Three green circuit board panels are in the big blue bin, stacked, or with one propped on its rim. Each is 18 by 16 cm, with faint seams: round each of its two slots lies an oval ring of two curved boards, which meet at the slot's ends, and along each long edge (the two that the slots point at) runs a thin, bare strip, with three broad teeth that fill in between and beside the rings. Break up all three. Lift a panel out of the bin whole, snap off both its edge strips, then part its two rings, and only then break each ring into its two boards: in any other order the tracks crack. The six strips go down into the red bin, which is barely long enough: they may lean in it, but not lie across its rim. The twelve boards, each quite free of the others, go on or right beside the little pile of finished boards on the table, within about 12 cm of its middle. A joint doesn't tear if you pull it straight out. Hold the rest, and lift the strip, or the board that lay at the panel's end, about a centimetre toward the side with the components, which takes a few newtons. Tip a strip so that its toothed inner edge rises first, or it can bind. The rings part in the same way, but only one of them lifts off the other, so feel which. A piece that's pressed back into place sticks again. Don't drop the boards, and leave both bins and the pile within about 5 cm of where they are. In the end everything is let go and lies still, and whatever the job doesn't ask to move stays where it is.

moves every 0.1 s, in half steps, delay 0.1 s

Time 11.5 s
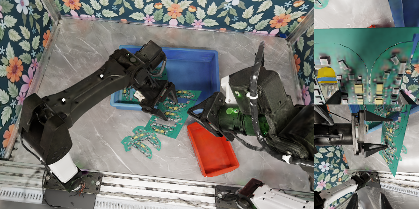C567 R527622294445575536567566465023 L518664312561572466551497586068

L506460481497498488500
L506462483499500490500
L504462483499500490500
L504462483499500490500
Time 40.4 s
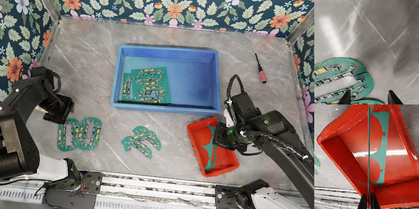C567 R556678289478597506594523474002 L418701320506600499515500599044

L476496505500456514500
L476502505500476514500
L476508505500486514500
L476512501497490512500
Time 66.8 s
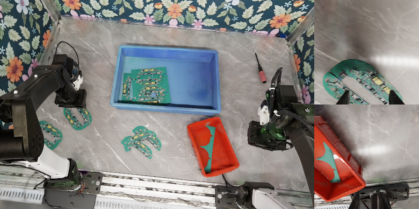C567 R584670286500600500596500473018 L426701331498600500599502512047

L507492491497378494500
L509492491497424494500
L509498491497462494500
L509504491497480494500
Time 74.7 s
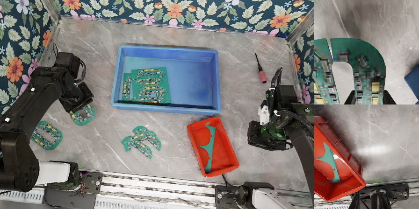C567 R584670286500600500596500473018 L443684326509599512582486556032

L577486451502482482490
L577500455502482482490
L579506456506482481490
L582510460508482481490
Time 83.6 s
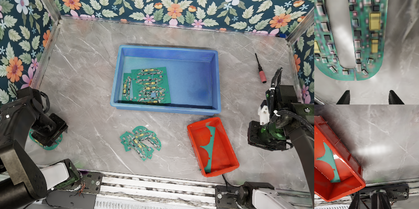C567 R584670286500600500596500473018 L410701299504600494557503582047

L431490516511508507500
L440492519511508509500
L444494519511506509500
L440494517511504509500
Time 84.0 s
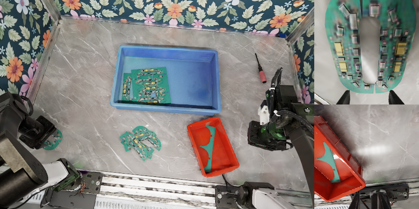C567 R584670286500600500596500473018 L402701297505600494557502582047

L444492517511502509500
L450492520511504511500
L454490522509504511500
L460490523509504511500
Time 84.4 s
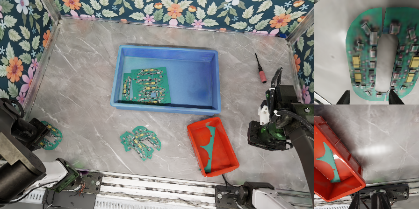C567 R584670286500600500596500473018 L397702296505600495557501582047

L462494523509502511500
L464498520509500511500
L464502520509500511500
L466502520509500509500
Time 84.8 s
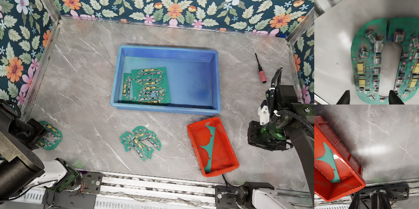C567 R584670286500600500596500473018 L395703296505600496557501582047

L472500519507500509500
L476496519507500509500
L478494519507500509500
L478492519507500509500
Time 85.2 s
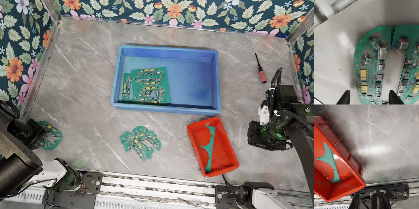C567 R584670286500600500596500473018 L394703296505600496557500582047

L478492519507500509500
L482492516507500509500
L484494514505500507500
L489494509503500506500
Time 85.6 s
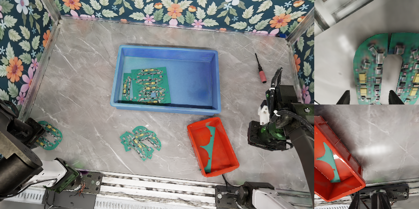C567 R584670286500600500596500473018 L393703298503600498557500582047

L493494505
L496498502
L500500498
hold
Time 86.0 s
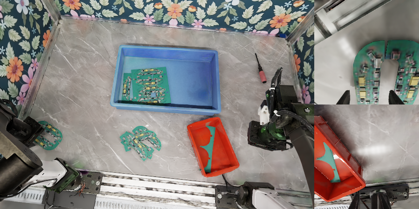C567 R584670286500600500596500473018 L391703299501600499557500582047

hold
hold
L503508494
L507518487
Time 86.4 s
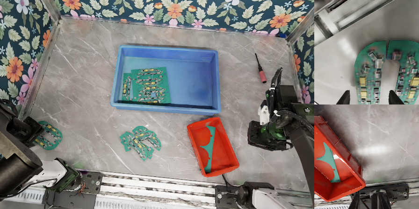C567 R584670286500600500596500473018 L391703299501600499557500582047

L509518487
L511516487
L505514491
L505518493
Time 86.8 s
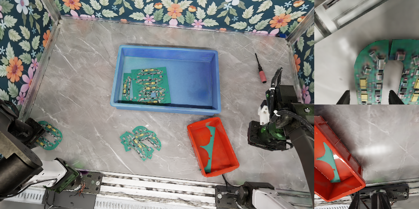C567 R584670286500600500596500473018 L392704298500600499557500582047

L507524491
L507528489
L507522491
L507518491
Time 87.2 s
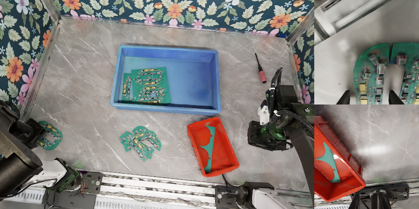C567 R584670286500600500596500473018 L391706299499600500558500582047

L507516489498500496478
L507516489498500496478
L509516489497500494487
L511516487495500495493
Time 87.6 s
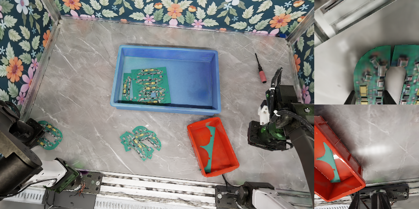C567 R584670286500600500596500473018 L391706299499600501557500582032

L511516487495500495493
L511516487495500495493
L511502489495500495490
L511490489495500495490
L507468491497500494490
L507448493
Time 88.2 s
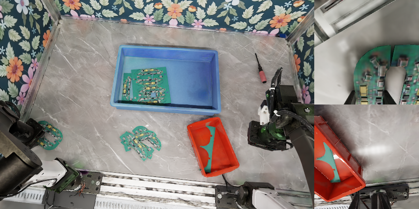C567 R584670286500600500596500473018 L392706298500600499557500582032

L502438498
L504440498
L511464493
L513480490495502495490
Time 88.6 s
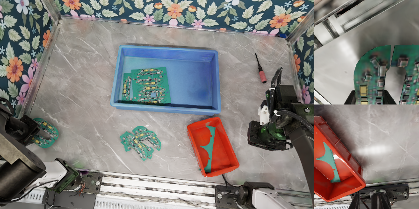C567 R584670286500600500596500473018 L390697299499600501557500582032

L511490491
L507490495
L504490500
L502490500
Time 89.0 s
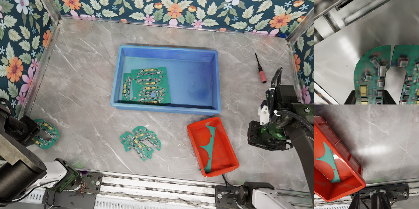C567 R584670286500600500596500473018 L392697298501600499557501582032

L502492500
L502494500
L502496500
hold
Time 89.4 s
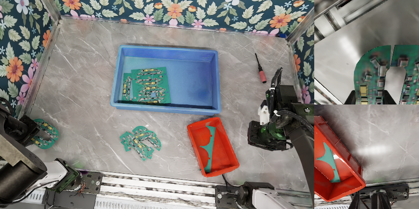C567 R584670286500600500596500473018 L392696298501600499558501582032

hold
hold
L530500498498500502490
L558498497495502507490
L556500493495500505490
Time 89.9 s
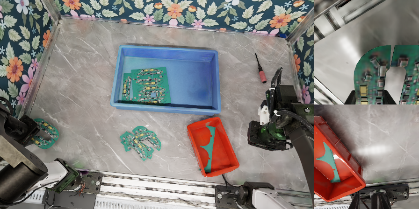C567 R584670286500600500596500473018 L394695299498600500560501580032

L566508480488496503490
L571512473482490504490
L589514471481494506490
L569510472485490506490
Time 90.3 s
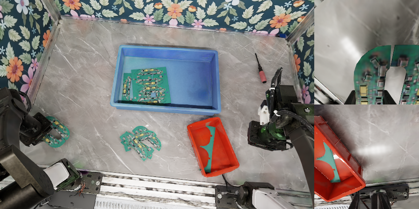C567 R584670286500600500596500473018 L406694299495600497565505576032

L565508468483486508490
L569510468481484510490
L583510468479488511490
L561510467483486510490
